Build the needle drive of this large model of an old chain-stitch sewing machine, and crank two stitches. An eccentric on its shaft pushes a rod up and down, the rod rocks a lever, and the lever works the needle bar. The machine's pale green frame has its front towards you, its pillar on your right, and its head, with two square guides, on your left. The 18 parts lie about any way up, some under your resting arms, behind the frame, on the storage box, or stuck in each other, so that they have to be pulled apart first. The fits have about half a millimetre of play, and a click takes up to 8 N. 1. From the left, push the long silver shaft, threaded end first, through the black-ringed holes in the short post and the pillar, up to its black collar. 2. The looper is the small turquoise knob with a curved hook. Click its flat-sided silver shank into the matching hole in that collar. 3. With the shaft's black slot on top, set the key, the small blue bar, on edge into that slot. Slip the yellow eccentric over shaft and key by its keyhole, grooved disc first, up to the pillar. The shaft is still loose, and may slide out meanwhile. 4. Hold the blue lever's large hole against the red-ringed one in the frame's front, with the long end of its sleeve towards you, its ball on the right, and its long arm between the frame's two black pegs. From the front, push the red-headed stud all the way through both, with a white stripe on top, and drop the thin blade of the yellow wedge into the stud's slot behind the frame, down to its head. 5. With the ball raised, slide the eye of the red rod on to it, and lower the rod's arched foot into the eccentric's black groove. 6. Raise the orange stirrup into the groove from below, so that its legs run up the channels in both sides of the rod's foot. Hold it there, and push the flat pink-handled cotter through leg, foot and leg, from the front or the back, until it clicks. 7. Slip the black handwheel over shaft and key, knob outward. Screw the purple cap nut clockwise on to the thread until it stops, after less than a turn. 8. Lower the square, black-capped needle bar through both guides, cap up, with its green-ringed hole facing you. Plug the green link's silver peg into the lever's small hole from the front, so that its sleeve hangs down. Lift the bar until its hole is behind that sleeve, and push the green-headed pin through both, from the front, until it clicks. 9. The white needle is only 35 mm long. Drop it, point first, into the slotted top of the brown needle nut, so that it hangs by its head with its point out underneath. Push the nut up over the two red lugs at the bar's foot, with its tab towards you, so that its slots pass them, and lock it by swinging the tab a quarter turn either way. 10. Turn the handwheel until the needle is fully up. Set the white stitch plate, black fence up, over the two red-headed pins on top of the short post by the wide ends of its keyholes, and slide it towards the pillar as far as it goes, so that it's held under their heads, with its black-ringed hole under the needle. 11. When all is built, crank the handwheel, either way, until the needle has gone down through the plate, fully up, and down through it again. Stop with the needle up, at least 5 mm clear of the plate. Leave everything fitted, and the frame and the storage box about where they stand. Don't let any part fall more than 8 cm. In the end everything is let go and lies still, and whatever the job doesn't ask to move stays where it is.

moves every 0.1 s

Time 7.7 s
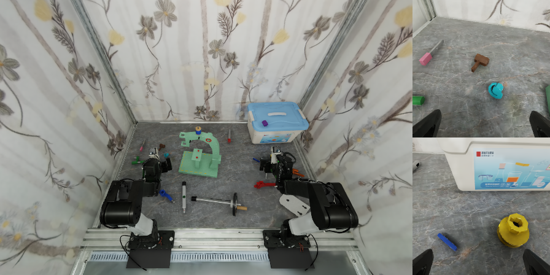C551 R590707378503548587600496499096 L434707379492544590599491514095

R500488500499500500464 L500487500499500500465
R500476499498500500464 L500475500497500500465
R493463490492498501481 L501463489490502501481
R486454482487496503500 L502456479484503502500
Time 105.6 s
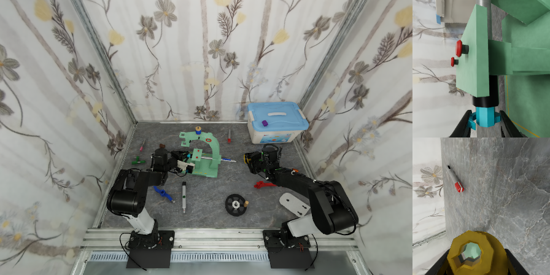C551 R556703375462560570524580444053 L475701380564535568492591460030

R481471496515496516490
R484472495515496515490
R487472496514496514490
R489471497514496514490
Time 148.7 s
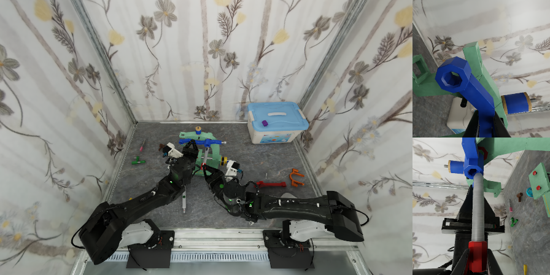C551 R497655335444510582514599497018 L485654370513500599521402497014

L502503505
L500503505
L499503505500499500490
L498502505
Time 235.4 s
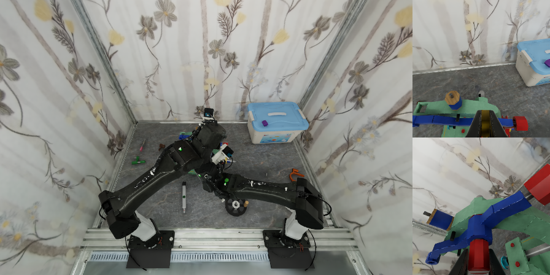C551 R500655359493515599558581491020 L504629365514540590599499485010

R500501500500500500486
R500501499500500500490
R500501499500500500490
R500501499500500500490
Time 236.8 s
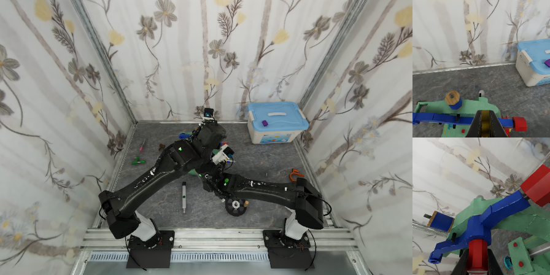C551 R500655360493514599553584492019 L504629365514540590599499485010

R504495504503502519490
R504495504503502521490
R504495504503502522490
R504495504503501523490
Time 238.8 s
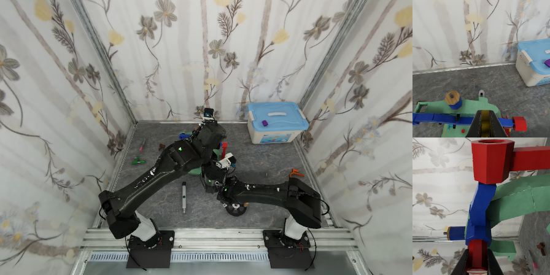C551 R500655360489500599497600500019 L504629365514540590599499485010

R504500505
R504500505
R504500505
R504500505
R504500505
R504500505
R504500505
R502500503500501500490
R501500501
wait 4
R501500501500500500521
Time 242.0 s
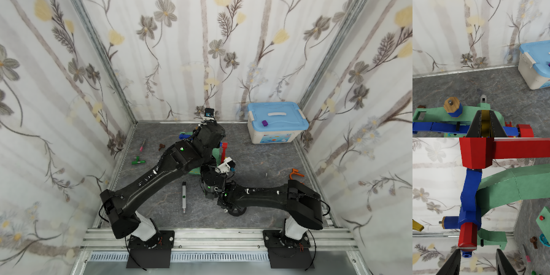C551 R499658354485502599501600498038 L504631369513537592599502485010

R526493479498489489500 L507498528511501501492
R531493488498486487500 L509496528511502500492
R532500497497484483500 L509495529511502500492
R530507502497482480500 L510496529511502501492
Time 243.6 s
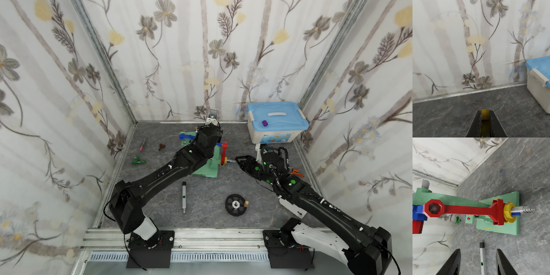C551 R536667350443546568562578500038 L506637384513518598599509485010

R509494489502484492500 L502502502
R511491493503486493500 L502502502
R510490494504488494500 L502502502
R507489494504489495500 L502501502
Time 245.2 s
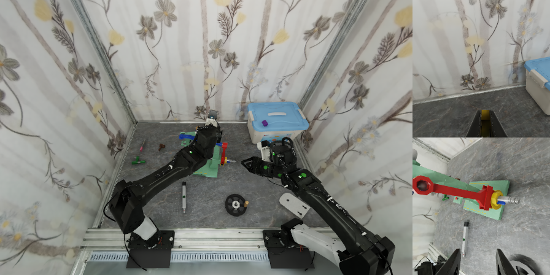C551 R543668347437556553572568513038 L507638384514516598598508484010

R500494502
R500496501
R500498501
R499498501
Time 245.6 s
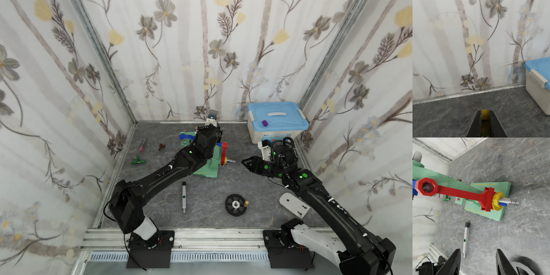C551 R543667347437555554572568514038 L507638384514516598598508484010

hold
hold
hold
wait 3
L500502499500500499492
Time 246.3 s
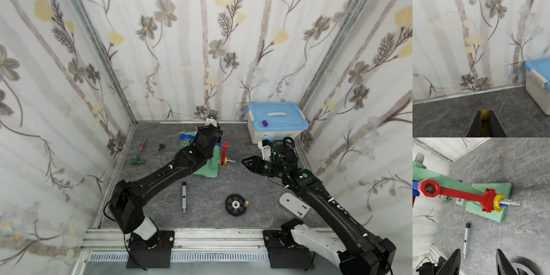C551 R543666347437555555572568514038 L507638384514516598598508484010

L500503499500500497492
L499504499500500496492
L498501500500500494492
L498499500501500494492
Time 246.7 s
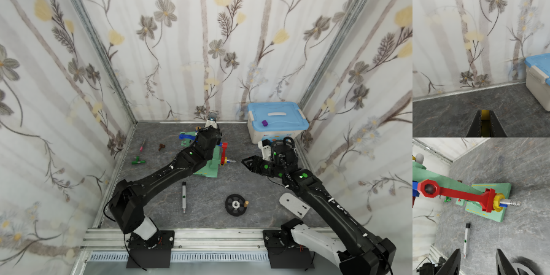C551 R543666347437555555571569514038 L506641384515518597598507484010

L497498500501500494492
L498496499501500495492
L498493498501500495492
L498491498502499495492
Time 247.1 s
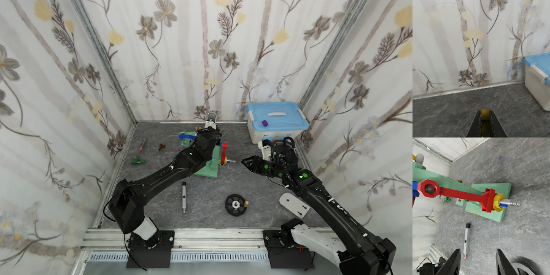C551 R543666347437555555571569514038 L506643385515519597598506483010

L498491498502499496492
L498492499502499496492
L498492499502499496492
L498493499502499497492
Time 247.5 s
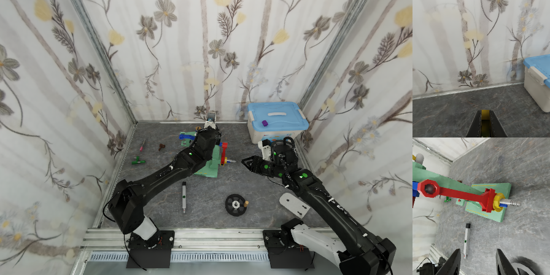C551 R543666347437555555571569514038 L506642384515518597599504484010

L499494499
L499497499
hold
hold
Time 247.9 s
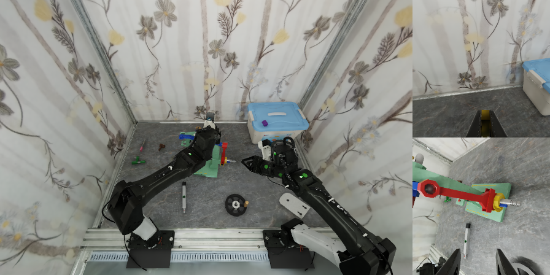C551 R543666347437555555571569514038 L506640384515516598599502484010

hold
hold
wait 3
L501502499
L502502499
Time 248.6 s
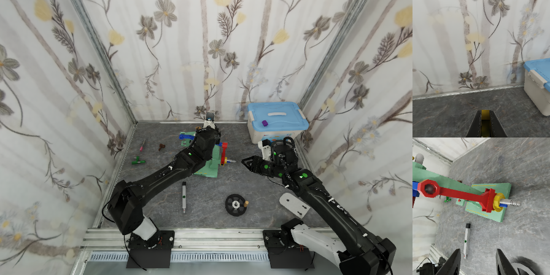C551 R543666347437555555571569514038 L506641384515516598599502485010

L501502499
hold
hold
hold
L502500499500501500492
L503500499
L503500498
L503500498
L503500499
L503500499
L502500499
L502500499
L502500499
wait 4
L500503500499500500492
L500506500498500501492
L500506500
L500506500
L500506500
L500506500
L500506500
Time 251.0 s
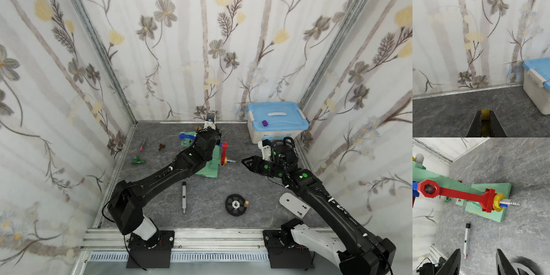C551 R543666347437555555571569514038 L506641384515516598599502485010

L500505500
L500505500
L500505500
L500504500
hold
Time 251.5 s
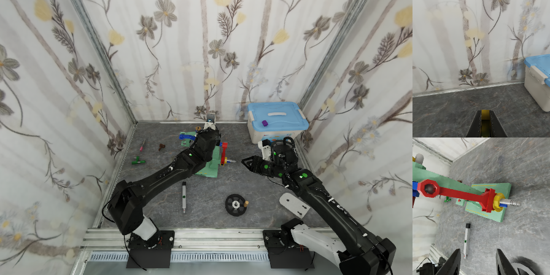C551 R543666347437555555571569514038 L506643384514518597599503485010

hold
L501498501
L501498501
L501498501
L501498501
L501498501
L501498501
L501498501
L501498501
L501500501
L501502501
L500504501
L500507501
L501507500
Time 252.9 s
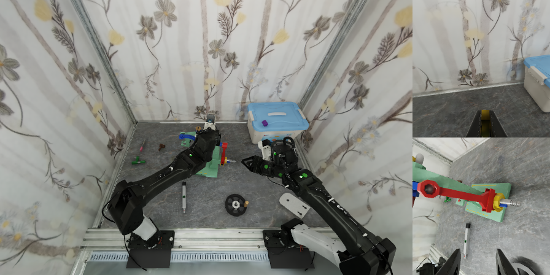C551 R543666347437555555571569514038 L506643384515518597599503485010

L501506500
L500505500
L500504501
L500504501
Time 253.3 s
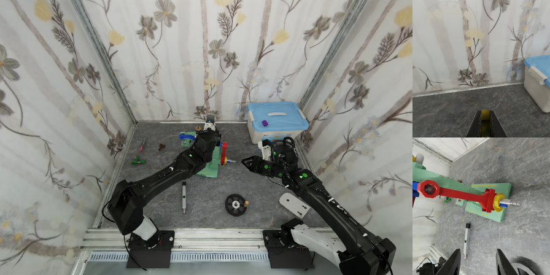C551 R543666347437555555571569514038 L506643384515517597599503485010

L500504500
L500504500
L500503500
hold
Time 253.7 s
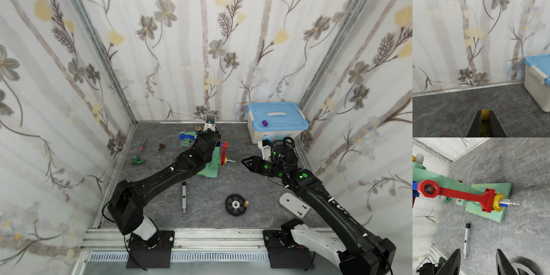C551 R543666347437555555571569514038 L506644384515518597599503485010

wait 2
L500500500500500500514
L501500500500500500513
L500500500500500500511
hold
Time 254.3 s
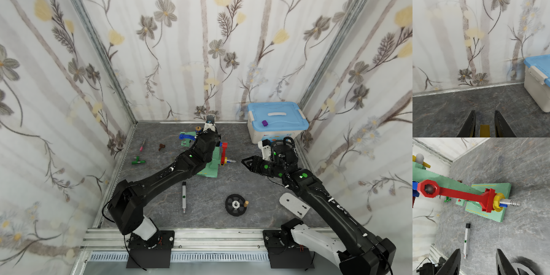C551 R543666347437555555571569514038 L506644384515517597599502485022

hold
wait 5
R511507499501502497507 L500491497
R522513499502505495507 L500481493
R533520497502508491500 L494474484499499502500
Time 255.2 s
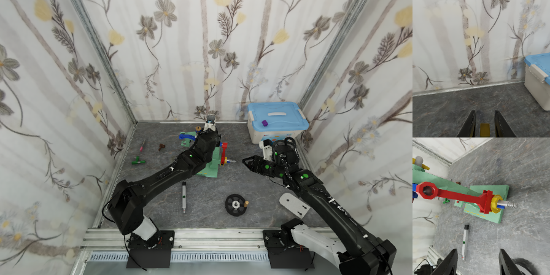C551 R546667348439555557573567513045 L506644383515519597599504484022

R541528494501509488500 L488468476498497504500
R542531493500509487500 L480468470497495505500
R543533493498509486500 L469475467496493506500
R542534492498508486500 L462486465496491507500
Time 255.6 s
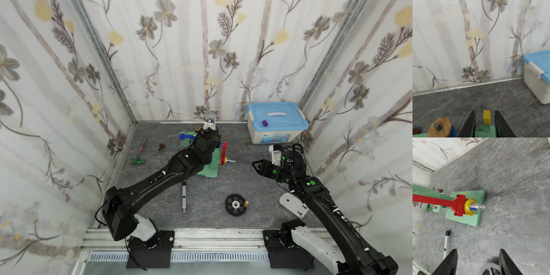C551 R558673347452559565581559506045 L503637375513522597599508485022

R542534492497508486500 L457498463495491509500
R530528492497505489500 L466503472495492508500
R529527491497505489500 L465511473493492508500
R532528491496505488500 L464513472492492508500
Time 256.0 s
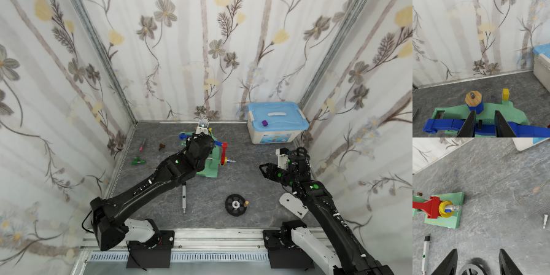C551 R569679346464564567586550499045 L495636367507527596599513490022

R539532491496507487500 L460515467491491509500
R530527491496505489500 L465509472494492507500
R528527491495504489500 L462510475493492506500
R531527491494504489500 L458516477492492507500
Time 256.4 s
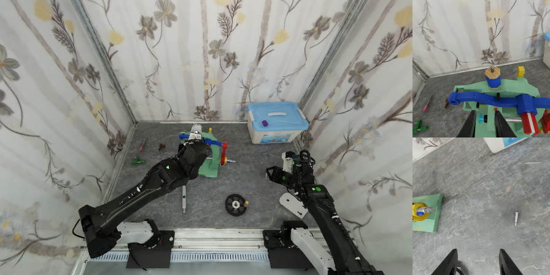C551 R579684346476569568591541491045 L487639359501534594598517493022

R538531491494506488500 L453519475491492508500
R528528490494504491500 L461514480493493506500
R526529489493503491500 L458514485493493506500
R529528490493504490500 L454517490491492506500
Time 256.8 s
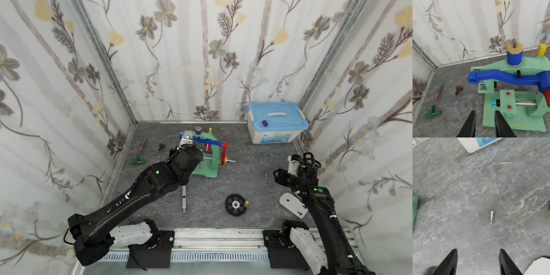C551 R589690344487573567593532483045 L476643354495540591598521496022

R536532490491506489500 L449521490489492506500
R527527491492504491500 L462516490491495504500
R527525491492503491500 L465517494491497504500
R530525492493503491500 L464521500489498504500
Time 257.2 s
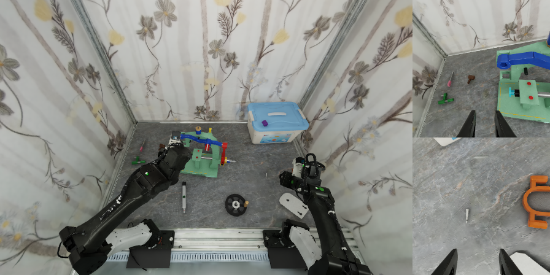C551 R598696343498578562594522475045 L464648353487547587597523502022

R537529491492505490500 L458524504488498504500
R527524492493503492500 L471518501490501503500
R526523493493502492500 L475517503490503502500
R529522494492502492500 L475517507490503501500
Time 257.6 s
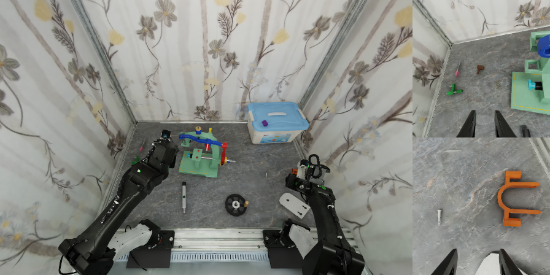C551 R608702342508582556594512468045 L452654355482556581597525503022

R536527493491504491500 L467521512489501501500
R526523493492503493500 L479517510492503501500
R517521497495501494500 L483518513491504500500
R512520500496500496500 L481519515491504500500
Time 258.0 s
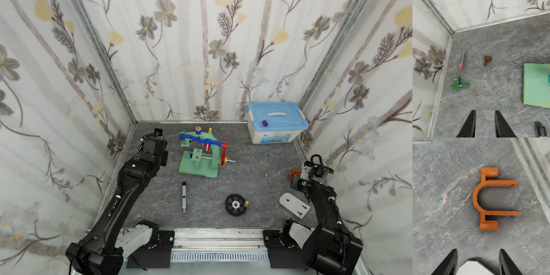C551 R616707341515585550593504464045 L442660359481565574597526503022

R512524500496501496500 L474521519490503499500
R509520499496502497500 L481514515494503499500
R505513497498501498500 L484513516494504498500
R502507497 L483512519495504498500
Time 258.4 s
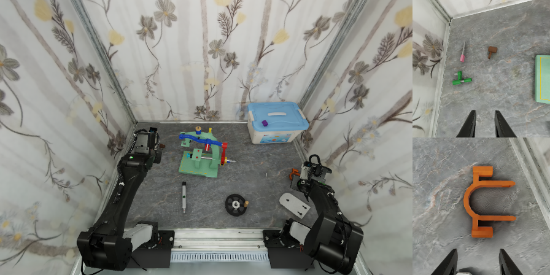C551 R619711343518586548593501464045 L434668364481573566597525501022

R500507495 L475516523493503498500
R499508494 L482508519496503499500
R499508493 L484505521497504498500
R499507494 L483505523497503498500
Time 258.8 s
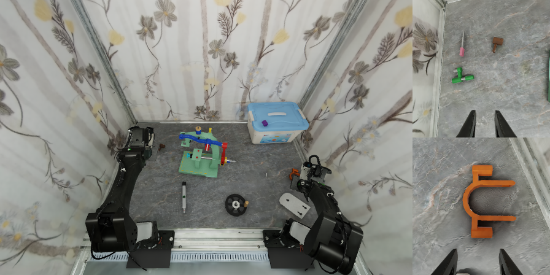C551 R619712342518586548593500464045 L427676369483580558597522498022

R499504496 L476510528495502497500
R499502498 L482509521496502498500
L484510520496503497500
L483510522495503497500
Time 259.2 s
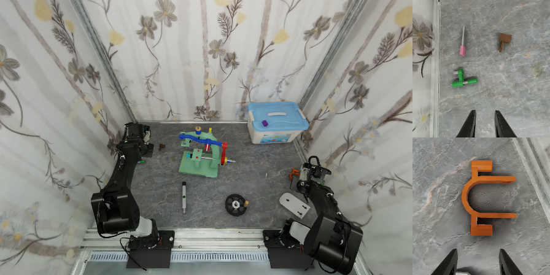C551 R619713341518586547593500464045 L420682376485584551598519497022

L478513527494502497500
L483511520495501497500
L484514516493502497500
L484515517493502496500
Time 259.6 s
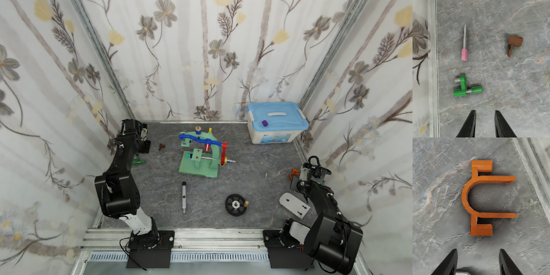C551 R619713341518586547593500464045 L414689384488588546599516496022

L478518523491501495500
L484517515492501496500
L485518513491501496500
L485518513491501495500
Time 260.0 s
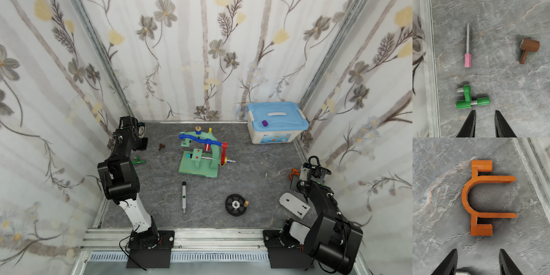C551 R619713341518586547593500464045 L408695391491592539599512495022

L479520520491501494500
L483518512492501495500
L486520508491501494500
L489517507491501494500
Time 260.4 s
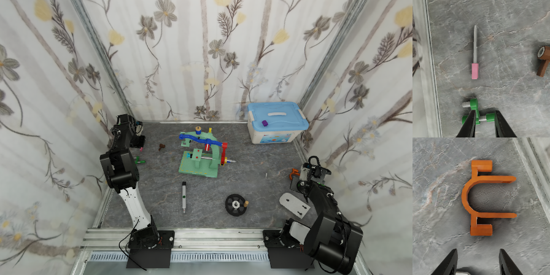C551 R619713341518586547593500464045 L401702398495594533600507495022

L488515511492501494500
L488517507491500494500
L491515501491500494500
L496509497493501496500
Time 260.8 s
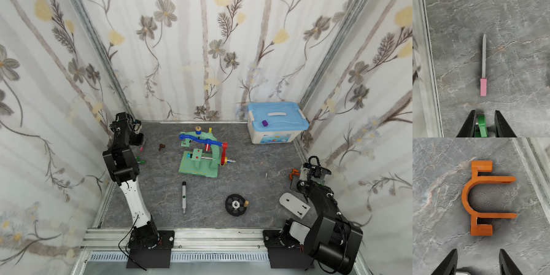C551 R619713341518586547593500464045 L397707404498596528600504495022

L500508494494501496500
L501508494494501497500
L499509497495501497500
L499510497496500497500
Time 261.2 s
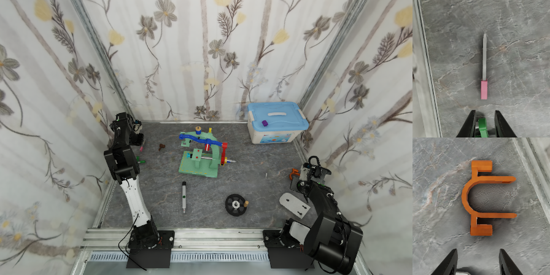C551 R619713341518586547593500464045 L397710405499597526600502494022

L499510496496500497500
L499509497496500497500
L498508497496500497500
L499506496497500497500
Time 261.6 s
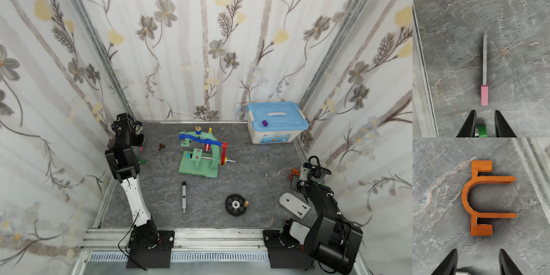C551 R619713341518586547593500464045 L396712406500597525600501494022

L499503494497500498500
L500501494497500498500
L500501494497500498500
L500501494497500498500
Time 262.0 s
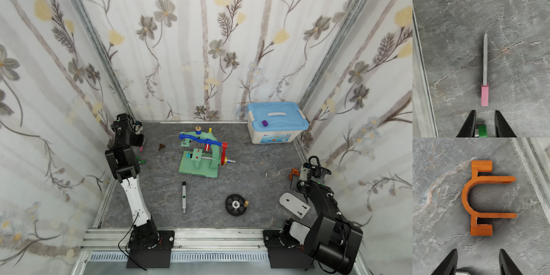C551 R619713341518586547593500464045 L396712406501597524600501494022

L500501495
L500501496
L500501498
hold
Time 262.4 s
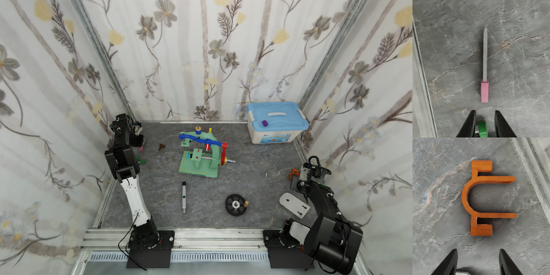C551 R619713341518586547593500464045 L396713404502598522600499494022

hold
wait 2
R502506503 L500507502
R504513506 L500514503
R506517509 L500520504
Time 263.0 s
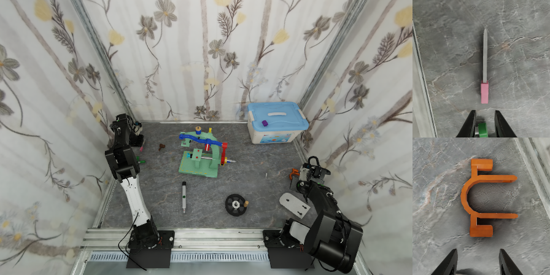C551 R619715341518587546593500464045 L396714405502597522600499494022

R506517511500501500500 L501524504
R507512512 L502523503500501499500
R506506511503501498500 L502517502
R505506510502501498500 L503513503
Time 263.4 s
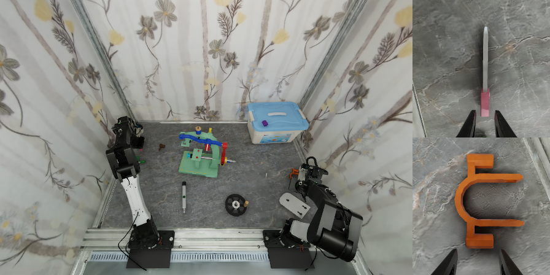C551 R620719343518587546593500463045 L396719405503598522600499494022

R504506509 L502512503
R504508509 L503514503
R502509509 L504517502
R502508509 L504517501
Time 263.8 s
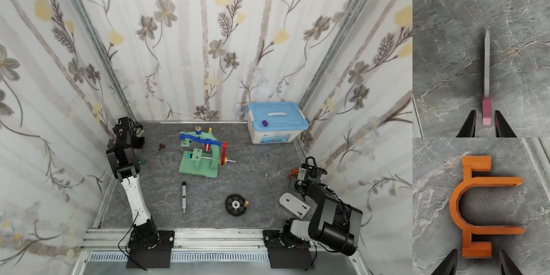C551 R621721345519587545593499463045 L396721406503597523600499494022

R501506507 L504514501
R501503506 L504510500
R500502505 L504507500
R499502503 L505506500
